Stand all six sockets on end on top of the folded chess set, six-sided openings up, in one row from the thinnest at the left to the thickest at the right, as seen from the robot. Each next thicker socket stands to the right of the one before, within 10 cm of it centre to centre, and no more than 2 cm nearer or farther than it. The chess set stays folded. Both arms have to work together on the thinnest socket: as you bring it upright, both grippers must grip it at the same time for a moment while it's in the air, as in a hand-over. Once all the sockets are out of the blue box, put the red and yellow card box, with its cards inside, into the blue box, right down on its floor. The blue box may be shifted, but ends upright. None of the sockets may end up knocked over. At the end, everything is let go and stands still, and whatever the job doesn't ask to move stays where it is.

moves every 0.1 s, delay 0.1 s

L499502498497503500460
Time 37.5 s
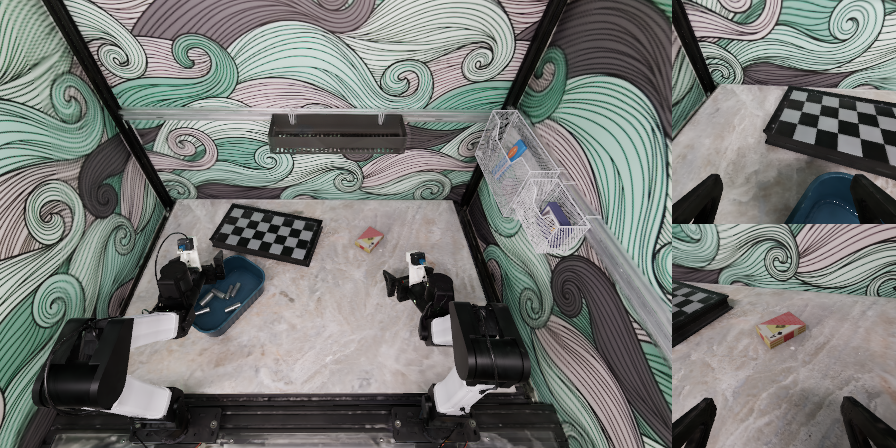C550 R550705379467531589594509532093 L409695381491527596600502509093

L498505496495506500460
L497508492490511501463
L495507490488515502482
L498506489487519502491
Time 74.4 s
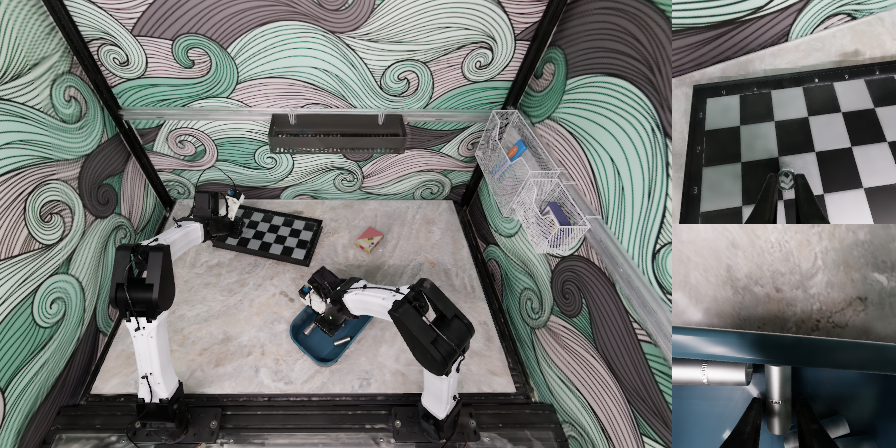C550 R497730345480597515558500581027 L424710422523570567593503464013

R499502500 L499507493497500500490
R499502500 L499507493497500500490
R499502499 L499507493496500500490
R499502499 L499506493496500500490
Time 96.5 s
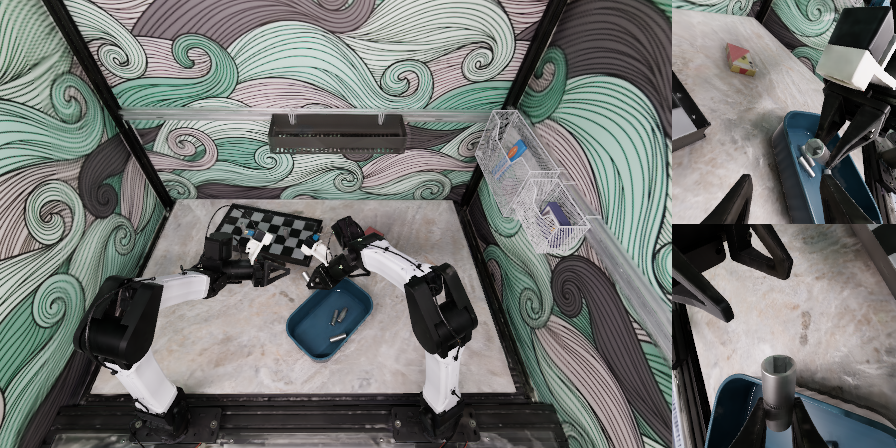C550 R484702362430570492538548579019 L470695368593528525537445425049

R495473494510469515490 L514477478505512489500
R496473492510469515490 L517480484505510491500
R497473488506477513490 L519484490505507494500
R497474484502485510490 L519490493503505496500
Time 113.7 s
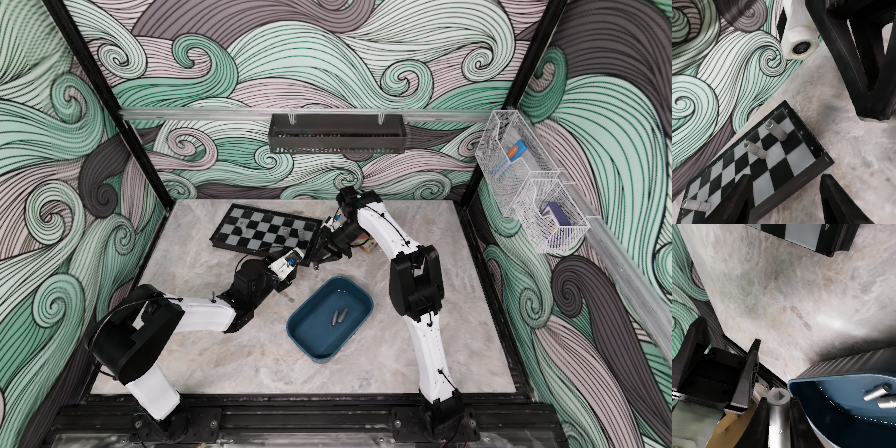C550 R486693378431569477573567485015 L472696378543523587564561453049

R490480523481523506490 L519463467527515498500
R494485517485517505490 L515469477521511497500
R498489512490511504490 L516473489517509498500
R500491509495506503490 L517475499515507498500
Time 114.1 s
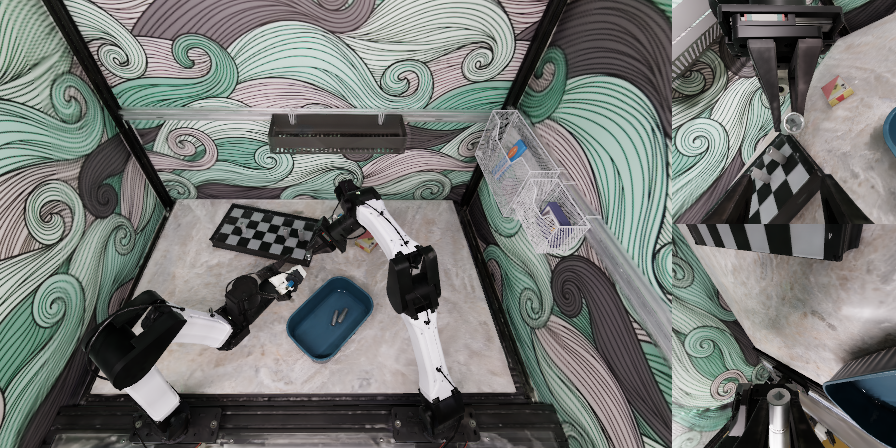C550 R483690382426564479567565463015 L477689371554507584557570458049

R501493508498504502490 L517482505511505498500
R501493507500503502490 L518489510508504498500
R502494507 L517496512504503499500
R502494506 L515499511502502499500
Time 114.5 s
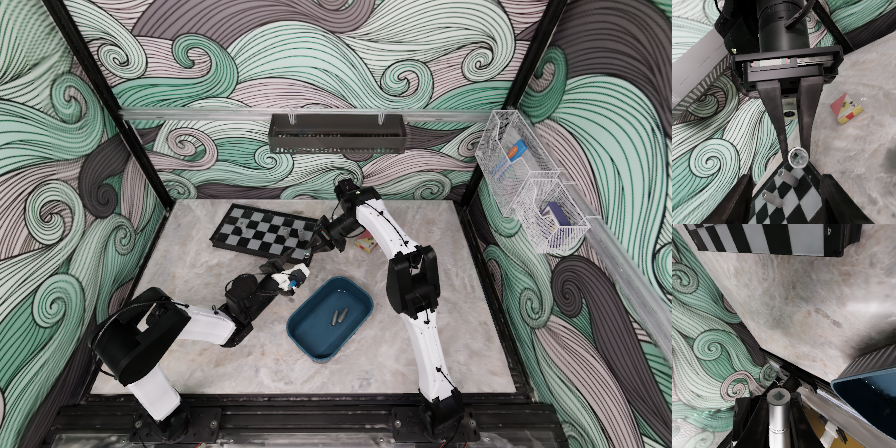C550 R483690382425563480565564459015 L480685373557500582556573462049

R502495505 L513500509
R501497503 L510502506
L510505506
R499502499 L510506506
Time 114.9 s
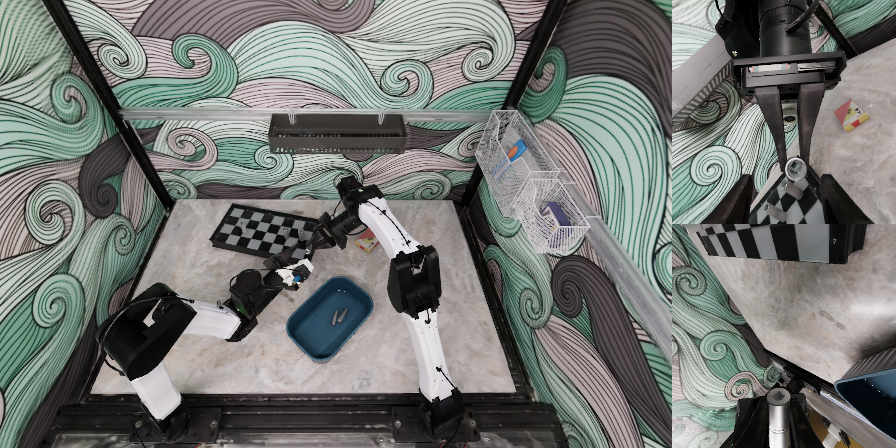C550 R483688384424562482564566459015 L482683375557497582557574463049

R500502499 L512507508
R500502500 L511508508
R500502500 L509509505
L508510503
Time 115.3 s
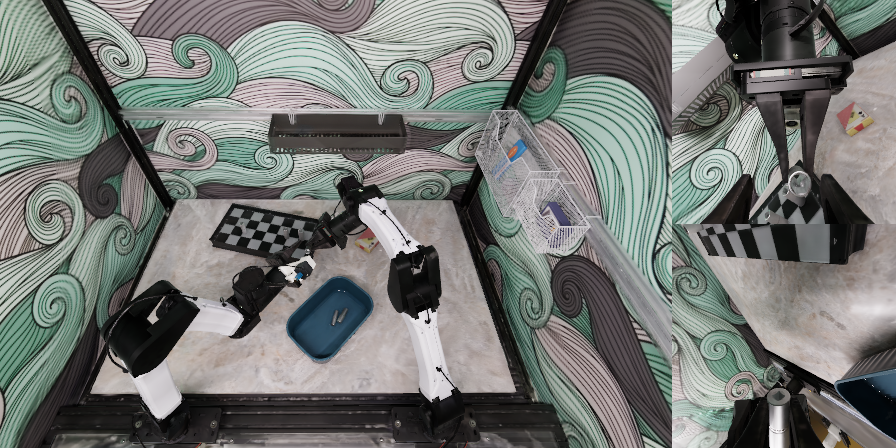C550 R483688384424562482564566459015 L484682377557497582557574464049

L507510502
L507510502
L506509502
L506509501
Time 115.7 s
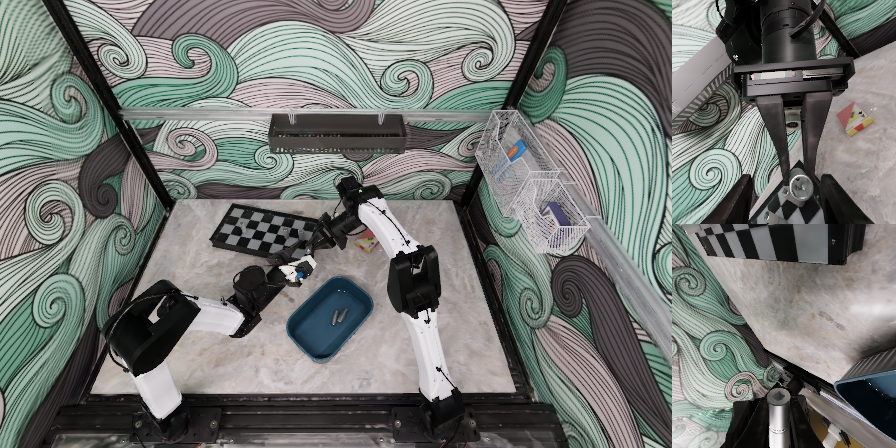C550 R483688384424562481564565459015 L484683378557497582557574463049

L505508501
L504504500
L502500500
L501498500
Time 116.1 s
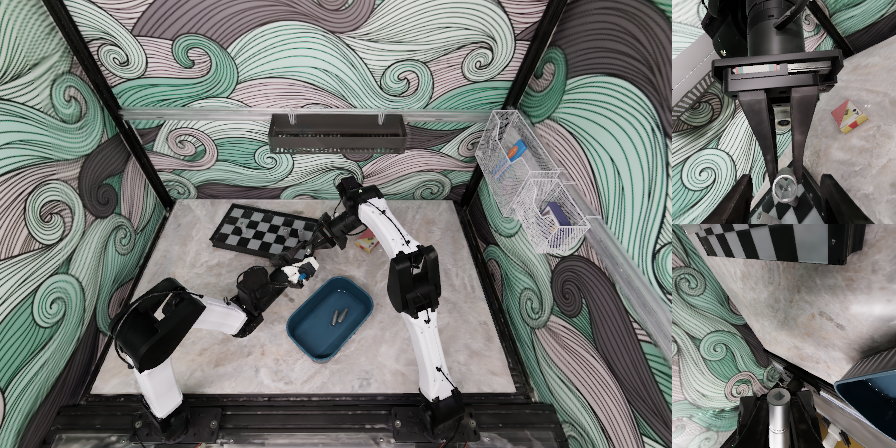C550 R483688384424562481564565459015 L485685378558499582556574462049

hold
hold
L500499500500500499460
L500499500501500499460
L500499500500500499470
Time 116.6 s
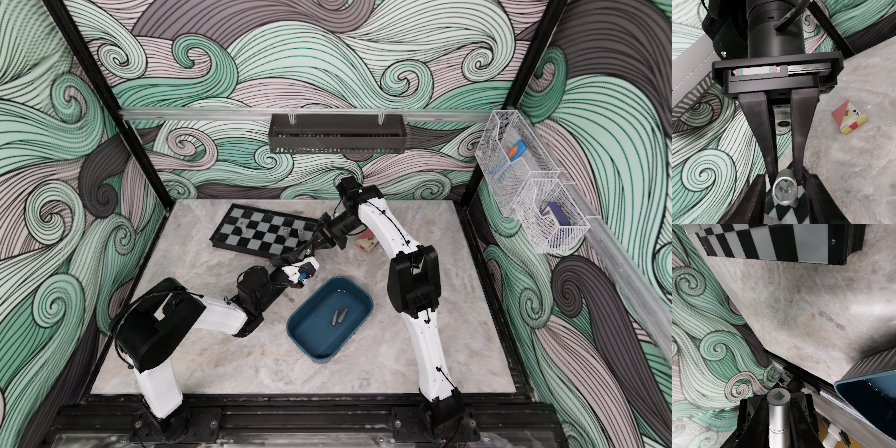C550 R483688384424562481564565459015 L485685378558499582556574462016

L500499500500500499485
L500499500500500500485
L500499500500500500485
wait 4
R501499500500500500514
R500499500500500500510
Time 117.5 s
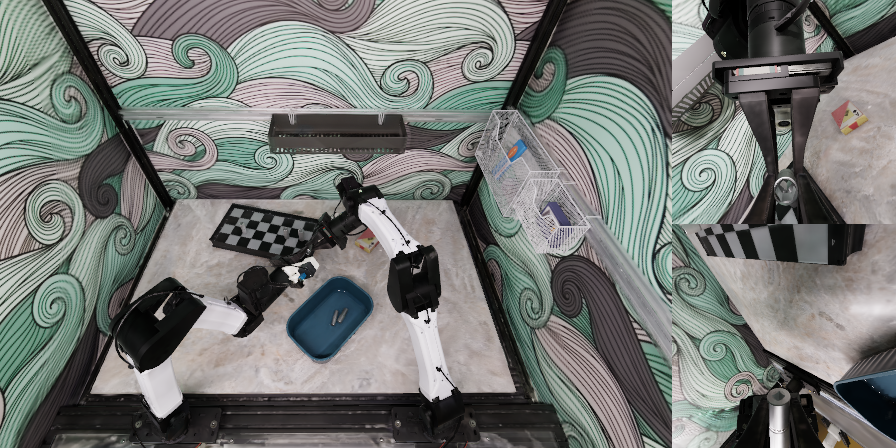C550 R483688384424562481564565459016 L485685378558499582556574462016

R500499499500500500508
hold
L493500497499499499490
R501502499 L487502495497498499490
R507499499500500499500 L479506504490494497490
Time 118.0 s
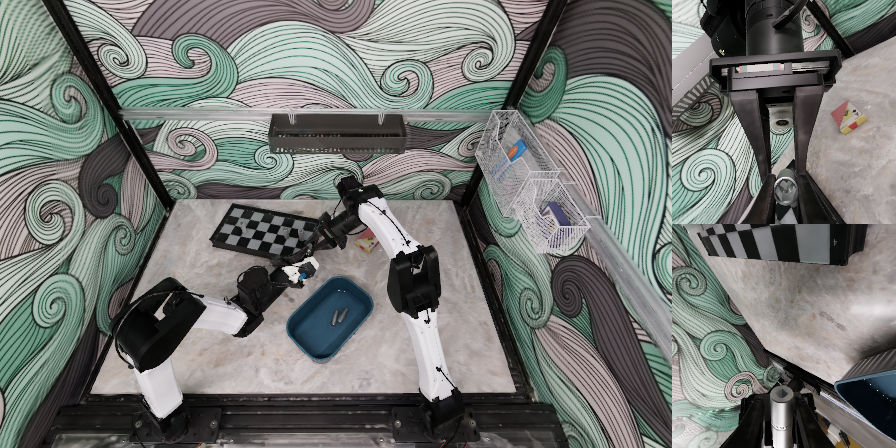C550 R483688384424562482564566460024 L485686378558499582556573461016

R513495498500500498500 L471508514484491495490
R516501489504500491500 L468510524480488494490
R519506481507501484500 L466511532477487494490
R517512474511501479500 L469511534477486493490
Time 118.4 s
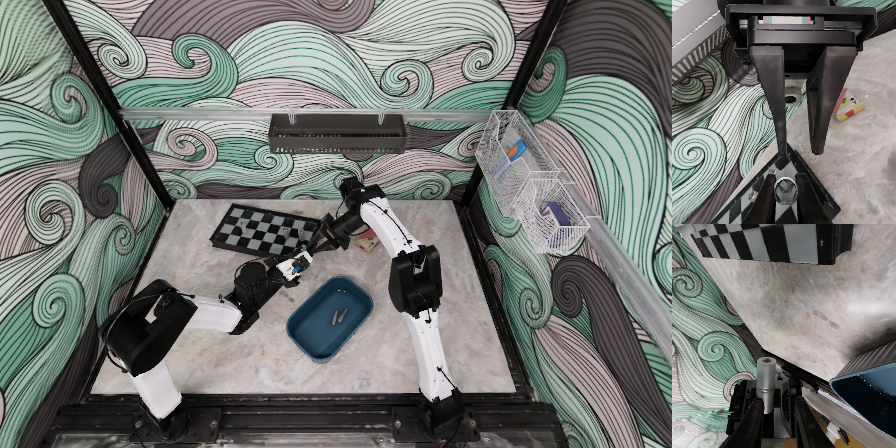C550 R488691382428566480567560457024 L479689383552511585563563454016

R513510473516500477500 L469511533476486493490
R509511476518500477500 L469514531475486494490
R509515479518502476500 L468516531475486494490
R511519483517504475500 L469518530474487494490
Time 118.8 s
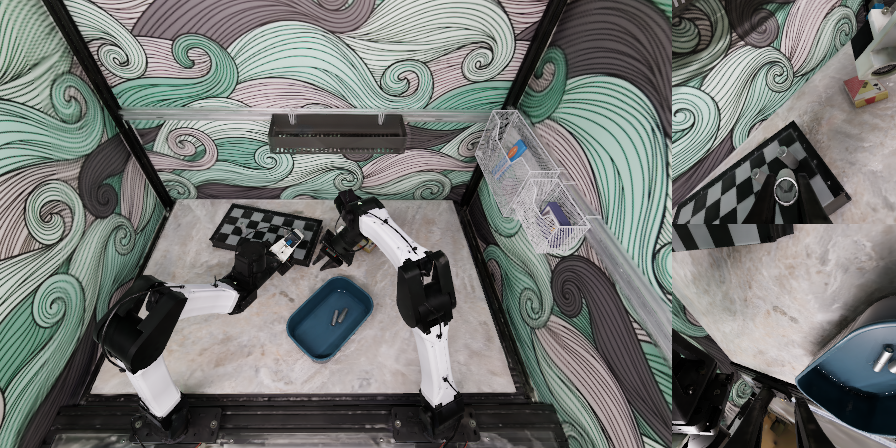C550 R490696370444582486580549466024 L471690394542526587573547451016

R513520484517505474500 L469523529473487495490
R513519485517505475500 L470529528472487495490
R514518485518505475500 L470535526470488496490
R515516485518505475500 L470536525470488496490
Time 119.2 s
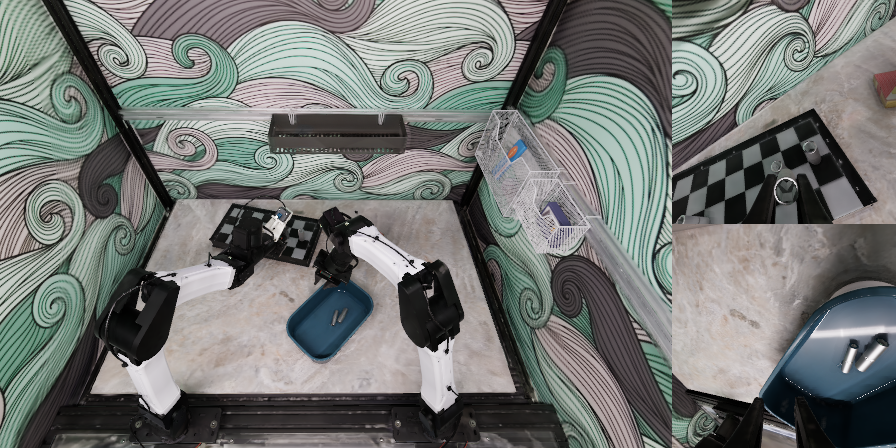C550 R493705360466594495591531471024 L463691405533541585583531453016

R516516485518506475500 L470534524470488495490
R516515486518506476500 L470532523471488495490
R517515486518507476500 L470533521471488495490
R515507495516506482500 L477529510477492497490
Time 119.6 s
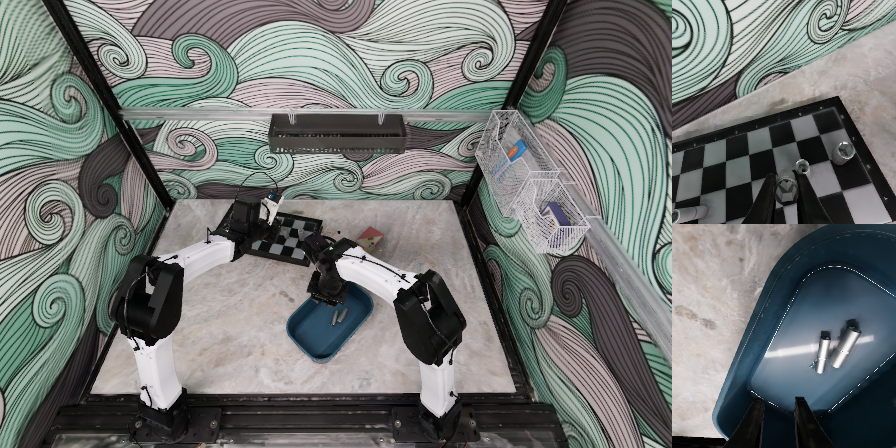C550 R495713351489599506596512475024 L456695416526558577590514458016

R514505497515506484500 L481535503480493498490
R514504498515506485500 L486538498483495499490
R514506495514506485500 L488536502486496499490
R511502496512504489500 L489528501490497499490
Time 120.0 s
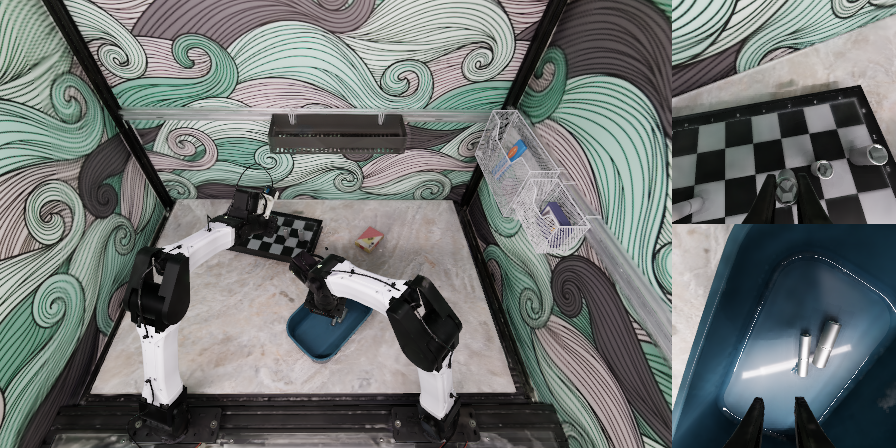C550 R497717347503599514597501474024 L453703418524569568592506462016

R511503501510504492500 L488517500494497499490
R511504504509504493500 L490508500497498500490
R510505503509504494500 L492505501
R508506502508503494500 L493505501
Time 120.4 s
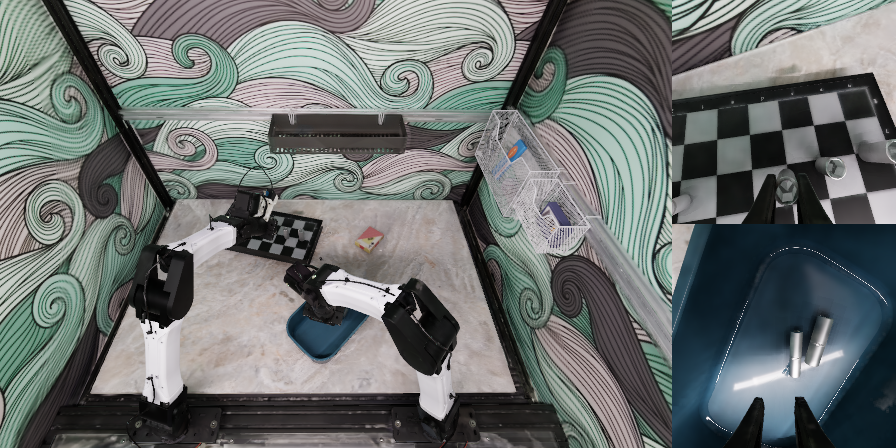C550 R498719346508598519596498473024 L452706418524571566593503463016

R508507501507503494500 L493505501
R508507502507503494500 L493504501
R508508501506502494500 L495504501
R508508501505502494500 L498503500
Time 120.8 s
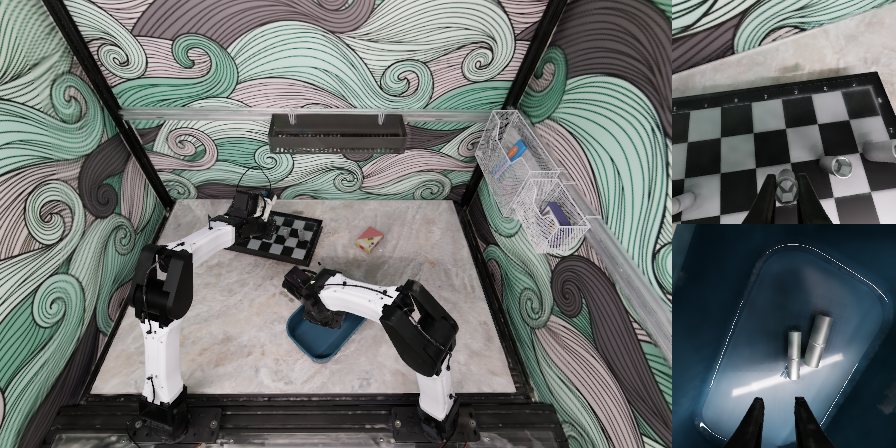C550 R498721345509597521596497472024 L450707418523572566593503464016

R508507502505502494500 L500503500
R508505503505502494500
R509504502505502495500
R508503502504502495500
